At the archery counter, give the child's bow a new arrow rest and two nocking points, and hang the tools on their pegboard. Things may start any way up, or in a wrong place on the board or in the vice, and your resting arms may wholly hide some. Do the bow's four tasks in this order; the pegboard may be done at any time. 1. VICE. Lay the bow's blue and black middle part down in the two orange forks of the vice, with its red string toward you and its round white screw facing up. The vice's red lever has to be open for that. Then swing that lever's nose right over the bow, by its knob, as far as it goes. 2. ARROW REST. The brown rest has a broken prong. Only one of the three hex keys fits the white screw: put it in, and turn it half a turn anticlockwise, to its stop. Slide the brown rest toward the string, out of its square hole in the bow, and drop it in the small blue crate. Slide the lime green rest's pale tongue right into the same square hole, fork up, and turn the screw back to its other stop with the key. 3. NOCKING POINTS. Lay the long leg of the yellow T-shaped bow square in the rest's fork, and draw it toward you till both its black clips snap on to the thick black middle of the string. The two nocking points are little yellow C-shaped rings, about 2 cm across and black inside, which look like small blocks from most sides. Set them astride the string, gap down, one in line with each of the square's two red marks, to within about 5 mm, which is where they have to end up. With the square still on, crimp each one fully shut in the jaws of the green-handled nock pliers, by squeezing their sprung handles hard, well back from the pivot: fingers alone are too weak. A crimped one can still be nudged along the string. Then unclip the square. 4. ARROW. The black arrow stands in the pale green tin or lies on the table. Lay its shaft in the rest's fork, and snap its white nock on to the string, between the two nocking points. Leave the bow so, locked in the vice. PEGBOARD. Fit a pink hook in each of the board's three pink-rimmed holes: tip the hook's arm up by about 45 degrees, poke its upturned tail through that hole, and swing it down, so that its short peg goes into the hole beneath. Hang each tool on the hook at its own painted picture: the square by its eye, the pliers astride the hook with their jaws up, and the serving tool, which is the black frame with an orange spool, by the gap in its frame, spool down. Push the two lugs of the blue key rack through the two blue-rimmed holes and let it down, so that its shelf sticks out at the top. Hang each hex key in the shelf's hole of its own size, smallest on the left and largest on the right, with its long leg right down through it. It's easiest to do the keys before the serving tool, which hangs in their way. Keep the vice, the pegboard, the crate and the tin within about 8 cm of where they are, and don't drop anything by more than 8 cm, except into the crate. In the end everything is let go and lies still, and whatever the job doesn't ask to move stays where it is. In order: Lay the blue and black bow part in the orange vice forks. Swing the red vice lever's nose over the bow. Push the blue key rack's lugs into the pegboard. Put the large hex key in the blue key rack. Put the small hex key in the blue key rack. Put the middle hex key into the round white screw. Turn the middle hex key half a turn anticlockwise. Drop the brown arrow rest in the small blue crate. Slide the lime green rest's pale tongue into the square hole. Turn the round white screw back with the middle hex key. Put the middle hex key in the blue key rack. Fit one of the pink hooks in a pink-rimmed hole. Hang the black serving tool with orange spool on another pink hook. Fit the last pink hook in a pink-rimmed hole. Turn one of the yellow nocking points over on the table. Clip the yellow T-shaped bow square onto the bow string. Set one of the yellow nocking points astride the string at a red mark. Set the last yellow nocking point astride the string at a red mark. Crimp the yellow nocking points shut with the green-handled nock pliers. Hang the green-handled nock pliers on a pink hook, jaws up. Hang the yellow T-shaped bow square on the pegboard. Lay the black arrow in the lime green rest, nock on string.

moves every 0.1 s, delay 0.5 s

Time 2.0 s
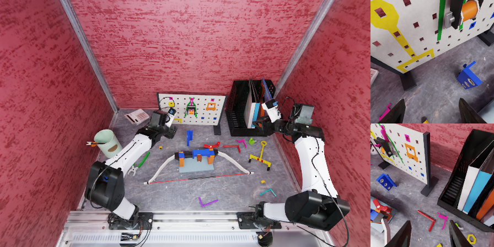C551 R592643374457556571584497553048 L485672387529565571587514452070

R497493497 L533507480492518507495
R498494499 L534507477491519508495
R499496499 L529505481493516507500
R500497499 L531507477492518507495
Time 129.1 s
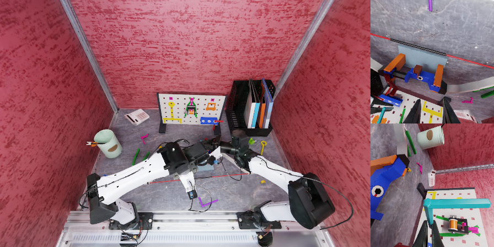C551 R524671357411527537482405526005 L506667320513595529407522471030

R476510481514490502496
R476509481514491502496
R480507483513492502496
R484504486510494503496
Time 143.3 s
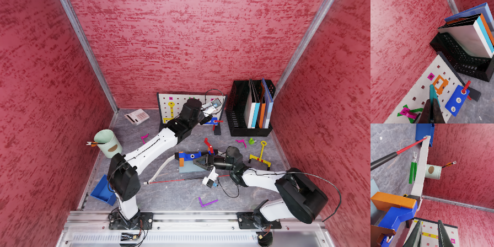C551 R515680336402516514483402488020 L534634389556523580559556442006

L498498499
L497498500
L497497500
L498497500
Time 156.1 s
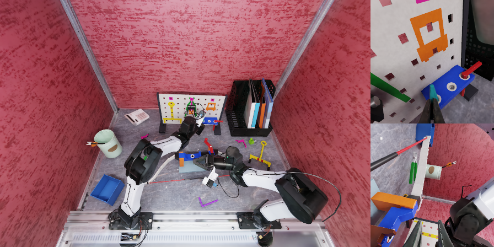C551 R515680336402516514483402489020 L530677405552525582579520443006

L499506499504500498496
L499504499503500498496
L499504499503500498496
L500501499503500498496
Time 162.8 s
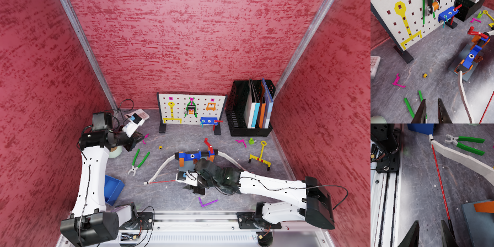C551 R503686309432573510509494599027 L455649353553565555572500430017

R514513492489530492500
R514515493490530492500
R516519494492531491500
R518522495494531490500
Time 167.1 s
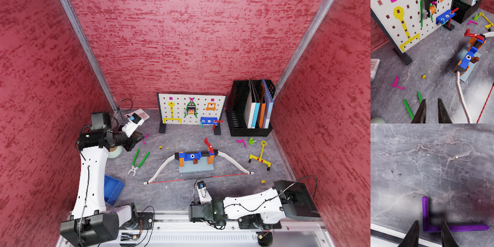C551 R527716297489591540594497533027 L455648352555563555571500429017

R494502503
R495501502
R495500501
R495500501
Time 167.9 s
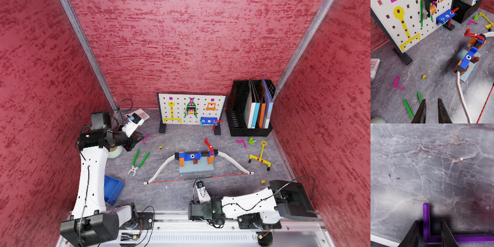C551 R527719298488591540594498533027 L455648352555564555571500429017

hold
hold
R500500499499500500473
R500500499499500500473
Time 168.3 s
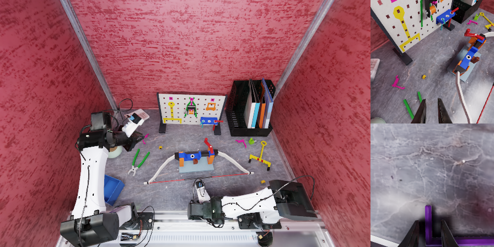C551 R526719298486590540594499533027 L455648352555564555571500429017

R500500499499500500490
R500500499499500500494
R500500500500500500494
R500500500500500500494
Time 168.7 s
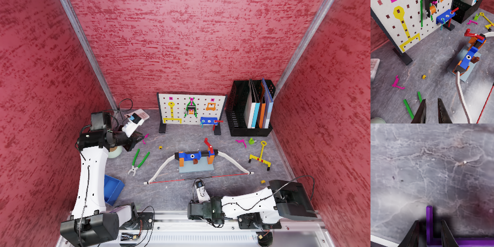C551 R525719298486590540594500534019 L455648352555564555571500429017

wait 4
R500489500
R499478501
R489465507503503506494
R477454514506505513494
R467447520508508519494
R464443524510510522494
R463440525510511525494
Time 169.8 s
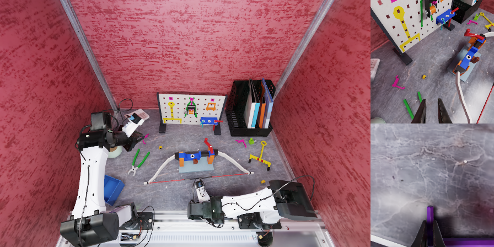C551 R526719298487591540594499533007 L455648352555564555571500429017

R463437524510512527494
R464434525509513530494
R464432525508513531494
R468431527508514532494
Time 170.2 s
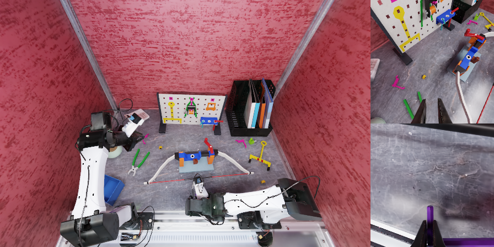C551 R519708301479588542595508531007 L455648352555564555571500429017

R470431527508514532494
R474432529507515532494
R477432531507516533494
R482434534507517533494
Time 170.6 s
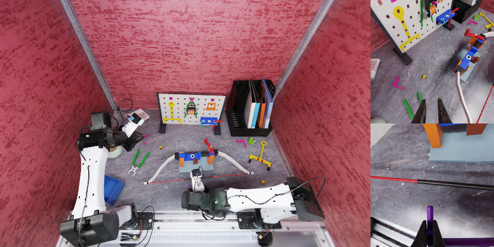C551 R510695307466579550594526523007 L455648352555564555571500429017

R485435535508517533494
R488438536508518533494
R491439537508518534494
R494444538509519534494
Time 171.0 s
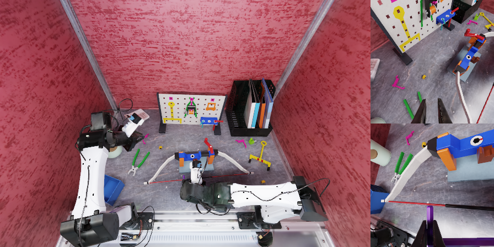C551 R502681314455568558587546514007 L455648352554564555571500429017

R498449539509519533494
R502458537509519531494
R505469535508518529494
R504480524506513521494
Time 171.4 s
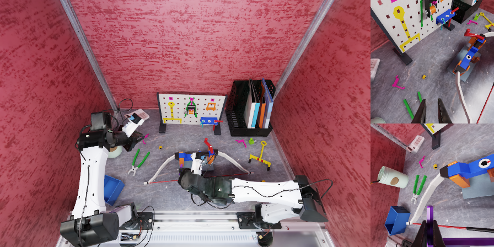C551 R499671324450554568576564505007 L455648352554564555571500429017

R505485521505512519494
R506485518505511519494
R506487516505510516494
R506489514504509515494
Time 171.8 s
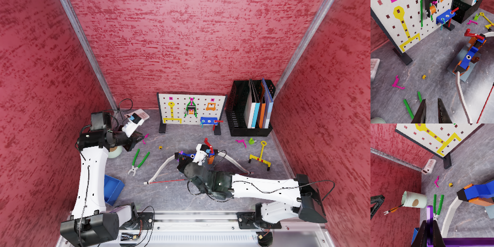C551 R498661335451536580558582498007 L455648352554564555571500429017

R506489512504508514494
R506490512504507514494
R506491510504507512494
R505492509503506511494
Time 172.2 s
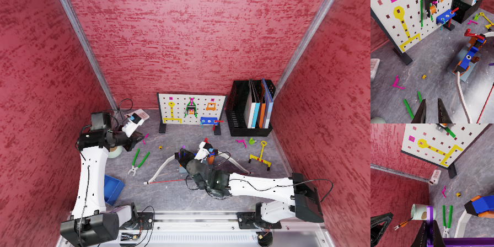C551 R500660341456527586546588496007 L455648352554564555571500429017

R505492508503506511494
R507493508503506511494
R507494508503506511494
R505493505503504509494
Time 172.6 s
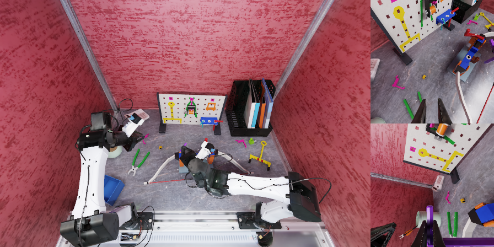C551 R502660345459522589539592495007 L455648352554564555571500429017

R503491503503503508494
R502491502502503507494
R501492501502502506494
R501493501501502505494
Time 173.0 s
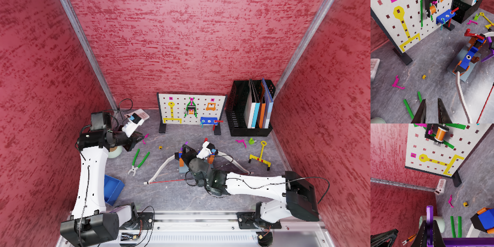C551 R503660347462519591534594495007 L455648352554564555571500429017

R501493501501502505494
R501494501501502504494
R501495501501501503494
R500497500
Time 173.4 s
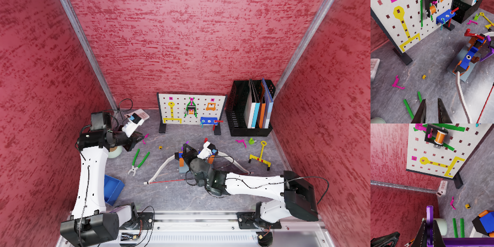C551 R504660348463516591532595496007 L455648352554564555571500429017

hold
hold
hold
R503503502500502502494
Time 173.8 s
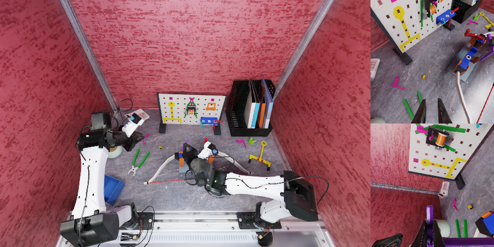C551 R504659348464515592528596496007 L455648352554564555571500429017

R506505506501503504494
R509506508502504505494
R510507509502505506494
R510503508502505507494
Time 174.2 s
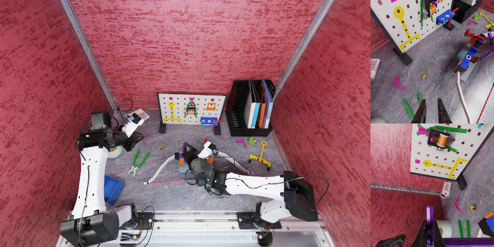C551 R504658348464513592527596496007 L455648352554564555571500429017

R510501507503505508494
R510501507503505508494
R510502507503504507494
R509502506502504507494
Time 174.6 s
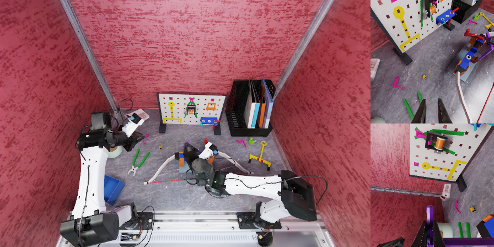C551 R506660350466512593524597496007 L455648352554564555571500429017

R509501505502504507494
R509501504502503507494
R510503504502503506494
R511504504502503506494
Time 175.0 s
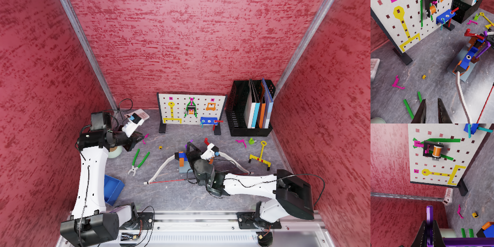C551 R509662352470508595518598497007 L455648352554564555571500429017

R510503504502503506494
R510503504502503506494
R510503503502503506494
R511503503502503506494
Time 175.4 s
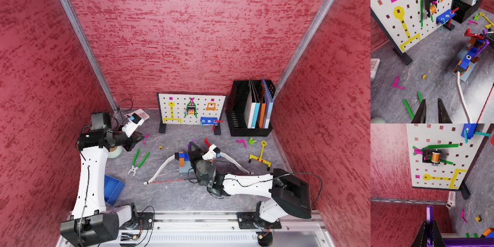C551 R512663353473505596512599498007 L455648352554564555571500429017

R512504503502503506494
R510504502502503505494
R508505502502502505494
R504506501501501503494
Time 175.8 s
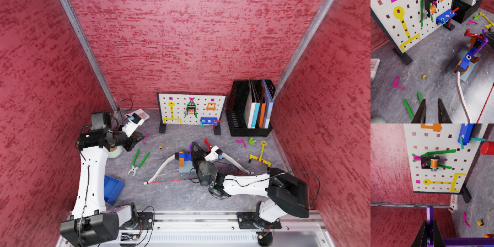C551 R515665354477502597507600500007 L455648352554564555571500429017

R502506501
R501505501
R500506500
R500507500
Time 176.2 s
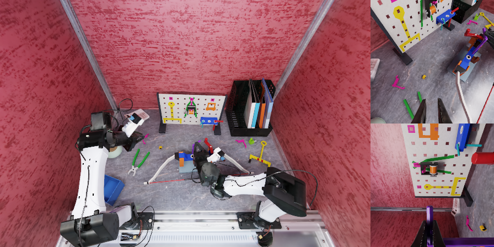C551 R518667355480499598502600501007 L455648352554564555571500429017

R500508500
R499507500
R499507500
R499507500
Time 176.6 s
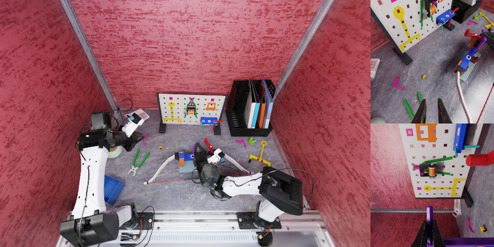C551 R519668355481498598499600502007 L455648352554564555571500429017

R499507500
R499506500
R499503500
R499502500
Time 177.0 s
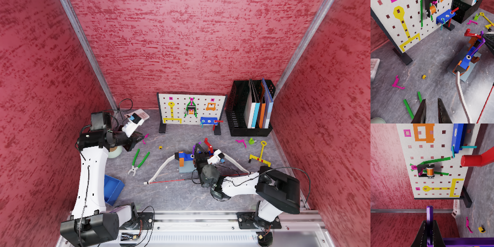C551 R519670355481498598499600502007 L455648352554564555571500429017

hold
R500502500
R499502500
R499502500
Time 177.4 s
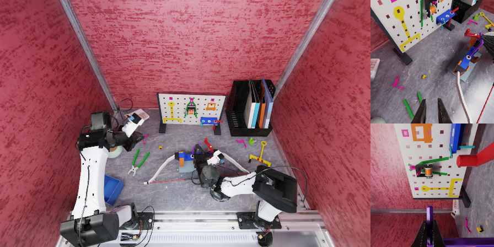C551 R519672355481498598499600502007 L455648352554564555571500429017

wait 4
R499502499
R499503499
R499504498
R499504498
R498502498
R498501498
R498500498
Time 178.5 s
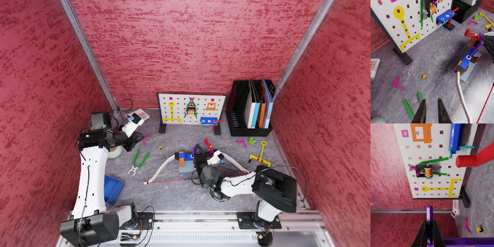C551 R519672355482498598499600502007 L455648352554564555571500429017

R499498498
R499498498
R499498498
R499498498
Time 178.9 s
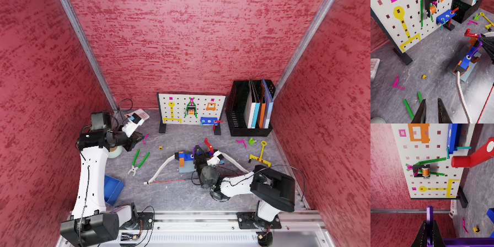C551 R519674355482499598501600501007 L455648352554564555571500429017

R499498499
hold
hold
hold
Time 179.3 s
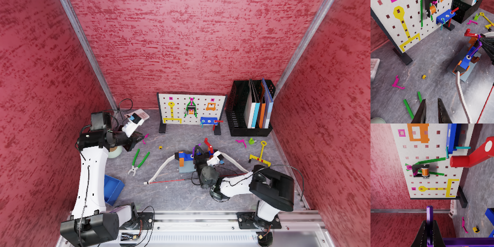C551 R519674355482499598500600501007 L455648352554564555571500429017

R500501500
R500502500
R500503500
R500505500499500499494
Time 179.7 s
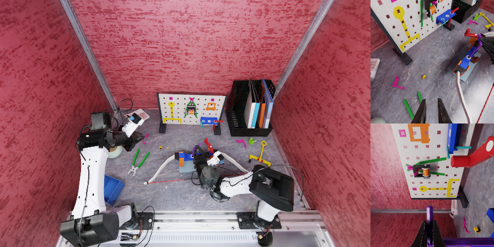C551 R519674355482498598500600502007 L455648352554564555571500429017

R499505501
R499505501499500498494
R499506501
R499506501
R499506501
R499506501499499498494
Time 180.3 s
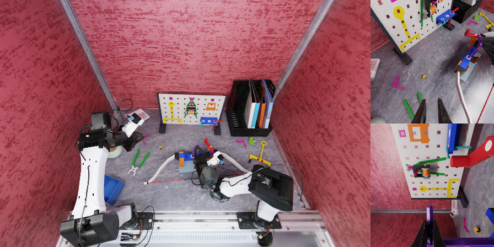C551 R519674355481498598499600502007 L455648352554564555571500429017

R498507501
R499507500499499497494
R499507500499500497494
R500506500
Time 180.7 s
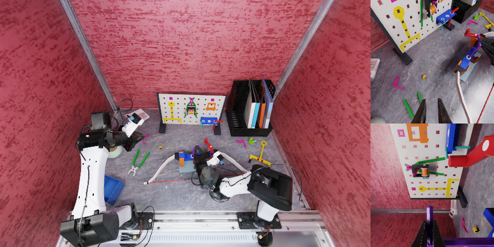C551 R519675355481498598500600502007 L455648352554564555571500429017

R500505501
R500505501
R500504500
R500504500
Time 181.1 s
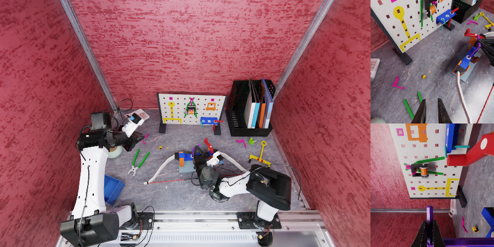C551 R519676355481498598500600502007 L455648352554564555571500429017

R500504500
R500503500
R500503500
R500503500
R500503500
R500503500
R500503500
R500503500
R500502500
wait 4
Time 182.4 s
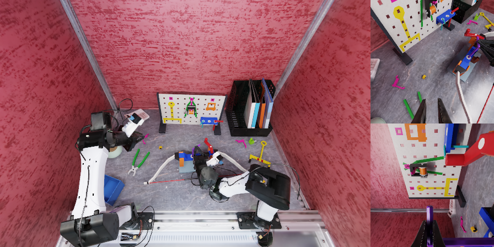C551 R519677355481499598501600501007 L455648352554564555571500429017

R501500500500500500514
R501500500500500500512
R500499500500500500509
R500496500
R499494501501500504500
R500494501501500504500
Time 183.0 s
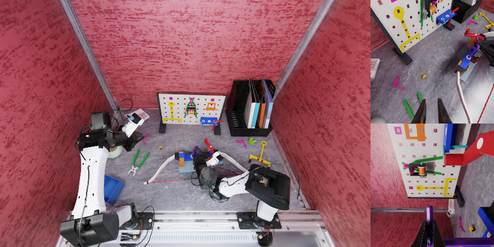C551 R519677355481500598502600501008 L455648352554564555571500429017

R499494500501500504500
R499494500501500504500
R499494500501500504500
R500495501501500503500
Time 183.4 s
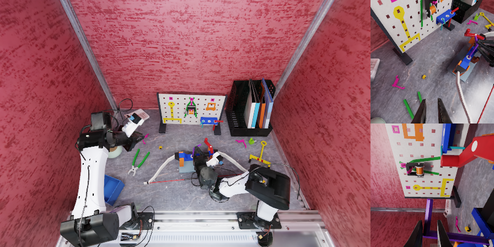C551 R519679355481501598505600500018 L455648352554564555571500429017

R499495500501500503500
R499496500
R499497500
R500498501
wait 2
